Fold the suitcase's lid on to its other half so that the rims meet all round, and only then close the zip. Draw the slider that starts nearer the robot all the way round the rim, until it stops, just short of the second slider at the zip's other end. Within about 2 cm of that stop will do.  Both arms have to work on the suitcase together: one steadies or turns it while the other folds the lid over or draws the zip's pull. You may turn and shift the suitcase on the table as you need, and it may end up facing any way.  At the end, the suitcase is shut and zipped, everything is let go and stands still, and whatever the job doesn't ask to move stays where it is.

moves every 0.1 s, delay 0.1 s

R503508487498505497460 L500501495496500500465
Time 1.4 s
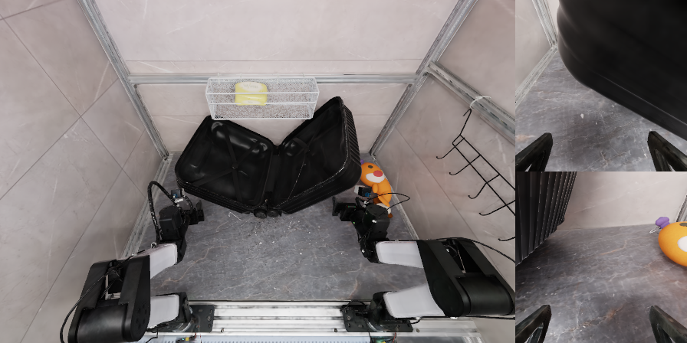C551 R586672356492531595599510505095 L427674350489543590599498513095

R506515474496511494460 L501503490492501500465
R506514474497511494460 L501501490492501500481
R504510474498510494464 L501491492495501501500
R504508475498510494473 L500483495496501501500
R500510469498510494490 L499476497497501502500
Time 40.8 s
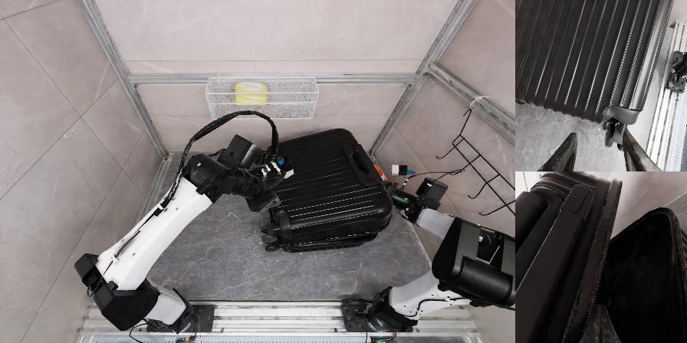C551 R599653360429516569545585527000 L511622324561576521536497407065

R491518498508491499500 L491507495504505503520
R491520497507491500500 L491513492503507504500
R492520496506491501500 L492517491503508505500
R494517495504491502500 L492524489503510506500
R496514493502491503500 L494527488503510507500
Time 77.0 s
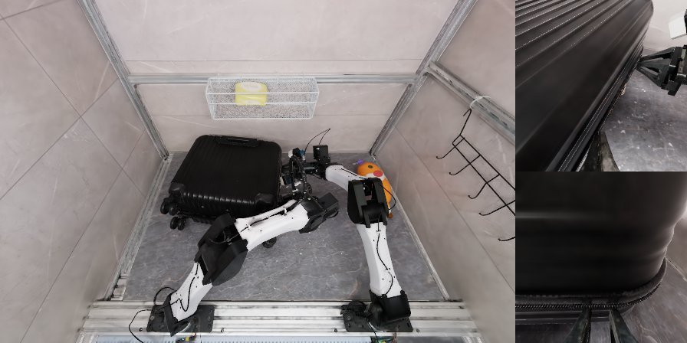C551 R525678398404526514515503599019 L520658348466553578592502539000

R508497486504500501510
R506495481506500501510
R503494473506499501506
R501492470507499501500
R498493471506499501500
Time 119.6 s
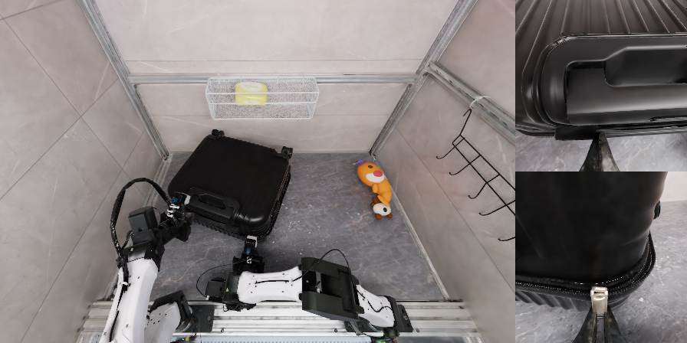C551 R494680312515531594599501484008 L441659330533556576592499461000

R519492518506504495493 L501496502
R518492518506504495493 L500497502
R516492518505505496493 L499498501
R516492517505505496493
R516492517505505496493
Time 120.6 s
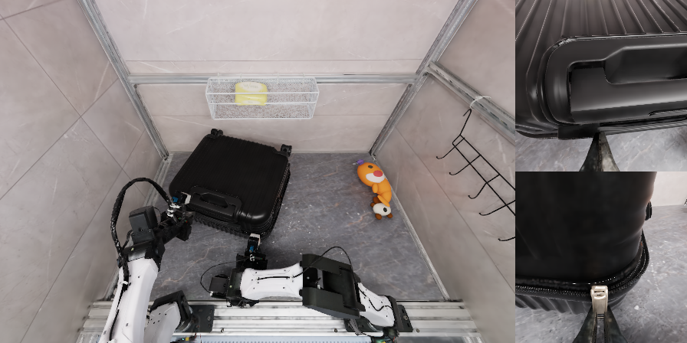C551 R497680315517528594598500482008 L442658330534554576591499460000

R492493495503495497493 L500498503
R492493495503495497493 L500497504
R493493495503495497514 L500496505
R492493495503496497506 L501494506
R492493495503496497500 L501492507
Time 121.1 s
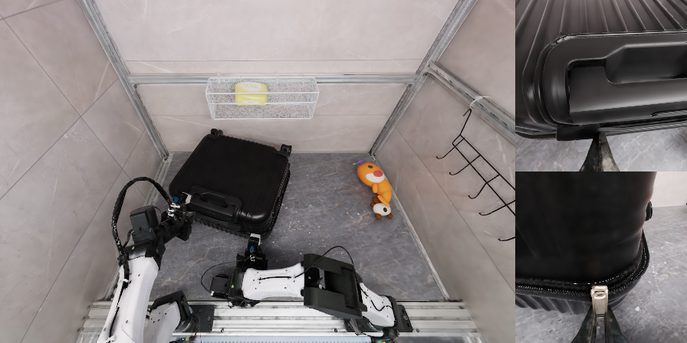C551 R497679315516527595599501483013 L442659330535555576591498459000

R494496493500496495500 L501491508
R493497493499496495500 L499490508503499501500
R495496496499497497500 L498489507503498502500
R496495498499497498500 L497490506503498502500
R497494499 L498491505502498502500
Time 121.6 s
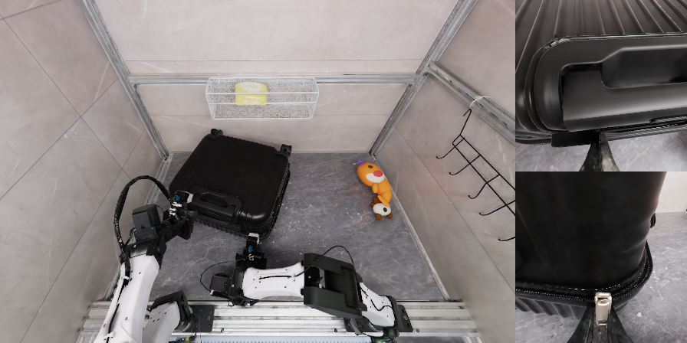C551 R496678316515525596599499484014 L443659331536555575591497458000

R498495499 L497491505502499502500
R499498498 L497491505502499502500
R500501497 L497492504
R500502497 L498496502
R501502497 L499498501
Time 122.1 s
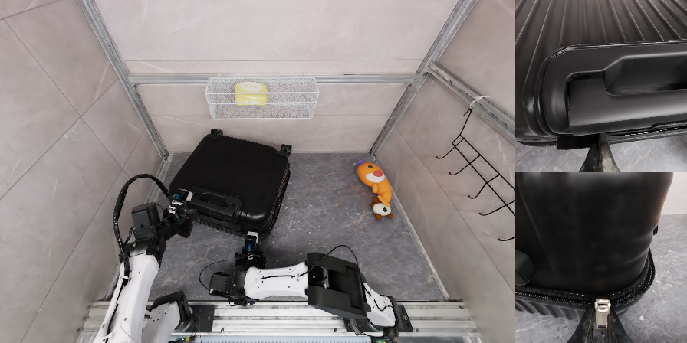C551 R495676316514524596599499486013 L442658332535554576591499459000

R500502497 L500498501
R501502497 L500498501
R501503498 L500498501
R501503498 L500498501
R501503498 L500498501
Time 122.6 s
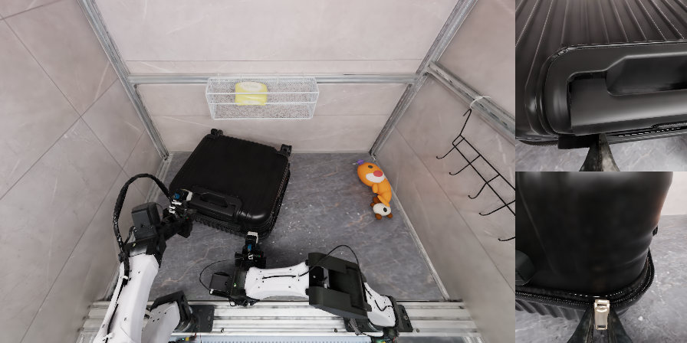C551 R496676316514524596599499486013 L442658332534555576591499460000

R500502498 L500498501
R500502498 L500498501
R500502498 L500498501
R500502499 L500498501
R500502499 L500498501
L500498501
L500498501
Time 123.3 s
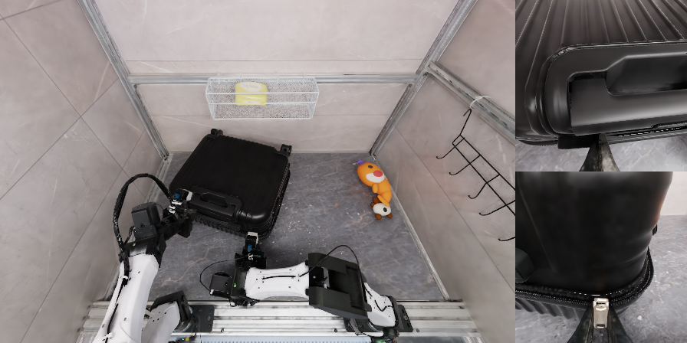C551 R496677316514524596599498486013 L442658332534555576591499460000

L500498501
L500498501
L500498501
L500498501
L500498501
L500498501
L500498501
L500498501
L500498501
hold
R497500503500503501500 L500499500
R495501506500505502500 L499499500
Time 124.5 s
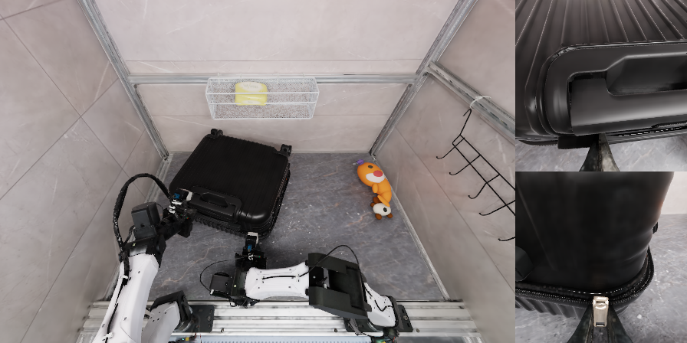C551 R496677315514525596599498486013 L442658332534555576591499460000

R495501506501502502500
R499508506500499500500
R504511504501497498500
R502504504501495499500
R498495504501495502500
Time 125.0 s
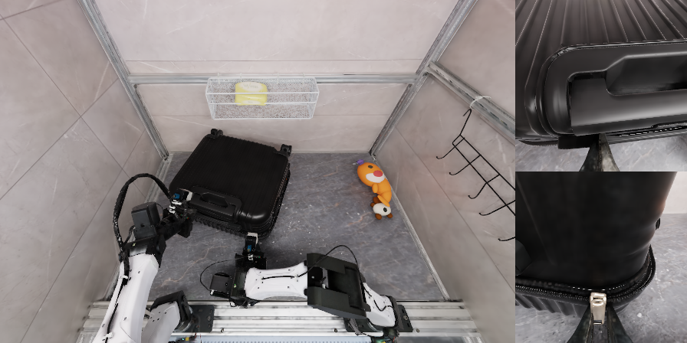C551 R496678315513526596599497487013 L442658332534555576591499459000

R497493505502494503500
R496493505502494503500
R496494505502494503500
R495493505502494503500
R496493505502494503500
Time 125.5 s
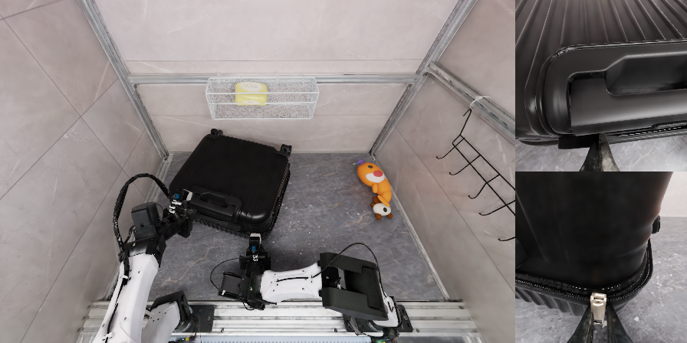C551 R498678315504525597600496497013 L442658332534555576591499459000

R497493505501494503500
R497493506501494504500
R497493506501493504500
R497493507501493504500
R497493507502492504500
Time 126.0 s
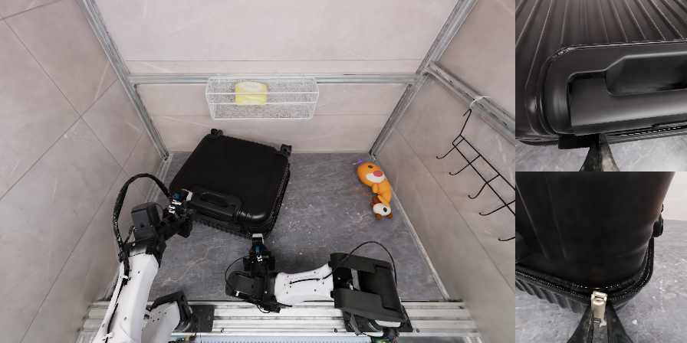C551 R499677315495526596600495507013 L442658332535555576591499459000

R497492507502491504500
R497492507502490505500
R497492507501488505500
R497491506501486505500
R498491506501485505500
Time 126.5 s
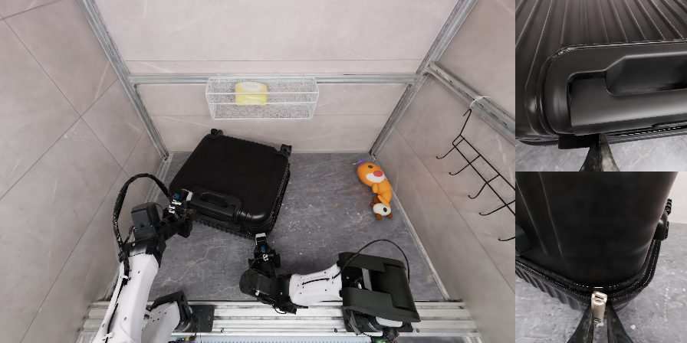C551 R501677315481526595598495520013 L442658332535555576591499459000

R498491506502484505500
R497491506502483505500
R497491506502482505500
R498491506502481505500
R498491506502480505500
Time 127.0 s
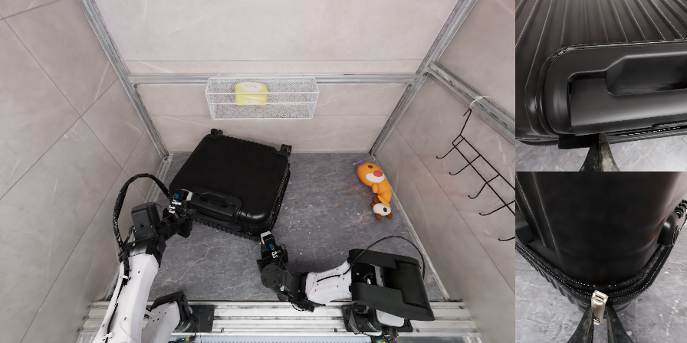C551 R503678315462527589592496540013 L442658332535555576591499459000

R498492505502480504500
R498492505502480504500
R498492504502480504500
R498492505502480504500
R498492504502479504500
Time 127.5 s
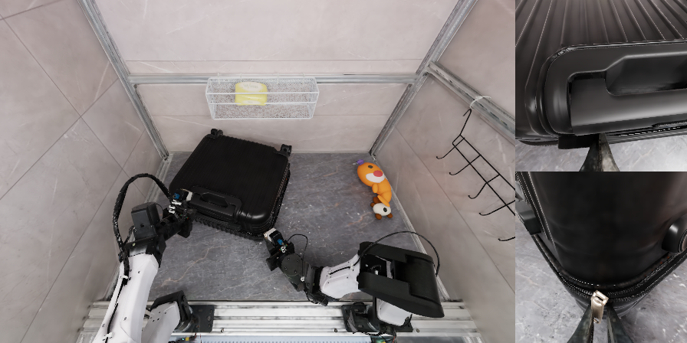C551 R506678317443529577580498560013 L442658332535555576591499459000

R498492504502479504500
R498491503503479504500
R498491503503479504500
R499491503503479504500
R499491503503479503500
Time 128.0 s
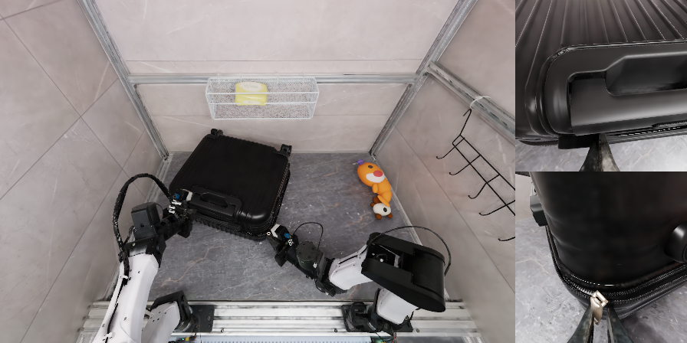C551 R508679319427530562565500576013 L442658332535555576591499459000

R499491503503479503500
R499491503503479503500
R500492503503479504500
R499492504503479504500
R498491506503480503500
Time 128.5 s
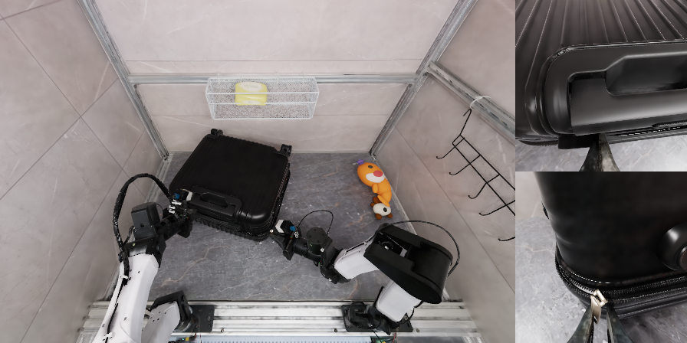C551 R510679320417530546549501587013 L442658332535555576591499459000

R497491508503482503500
R498492511504484503500
R499492515504488504500
R500492519504492504500
R501492523504495503500
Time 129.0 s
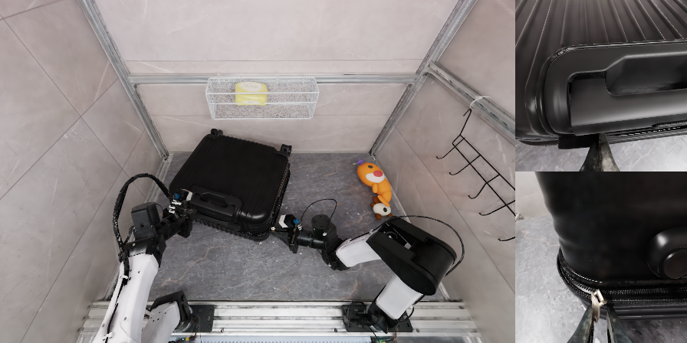C551 R512679323409530529532504595013 L442658332535555576591499459000

R501492524505498503500
R501492523505499503500
R501493521505500503500
R501493519505500503500
R501492520505501503500
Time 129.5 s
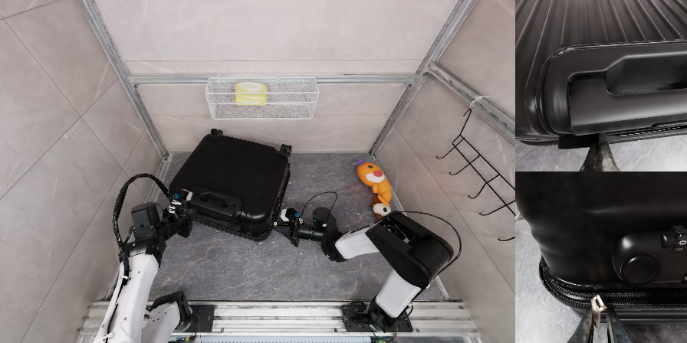C551 R513678328409530528531504595013 L442658332535555576591499459000

R501492520505501503500
R501491521505502503500
R501491520505502503500
R500492518505501503500
R499492515505501503500
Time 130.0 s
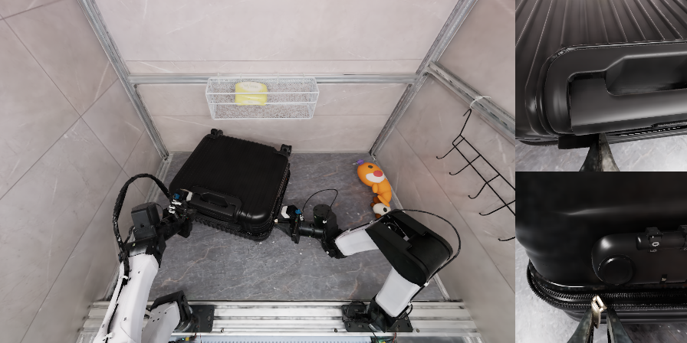C551 R514678331409530529532504595013 L442658332535555576591499459000

R499492514506501503500
R499492513505501503500
R499492513505501503500
R499492512505501503500
R498492509505501503500
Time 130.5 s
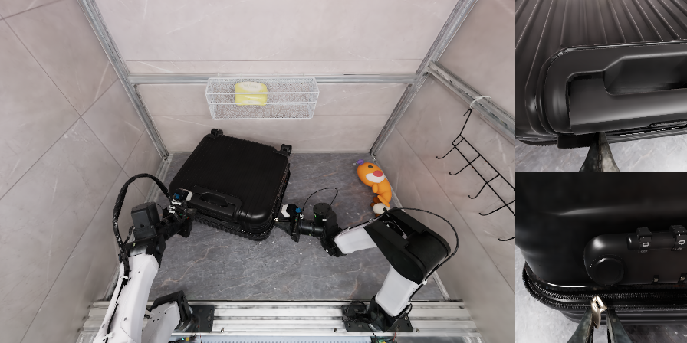C551 R514678332409529529531504595013 L442657333535553577591500459000

R499492506504500502500 L499505498
R499492504504500502500 L498509497496498500500
R499493503503500502500 L498511496495498500500
R499494502 L498511496495498500500
R498496501 L498511496495498500500
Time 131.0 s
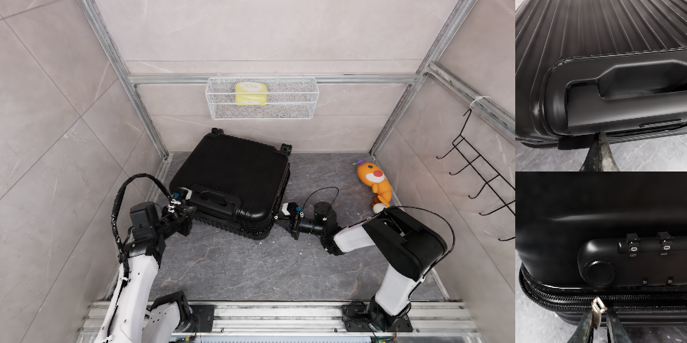C551 R514677334409527531532501595013 L443654333536550579590502457000

R498496500 L498511496495498500500
R498497500 L498511496495498500500
R498497500 L498511496495498500500
R499497500 L498511496495498500500
R499497500 L498511496495498500500
R499497500 L498510496495498500500
R498497500 L499509496495499499500
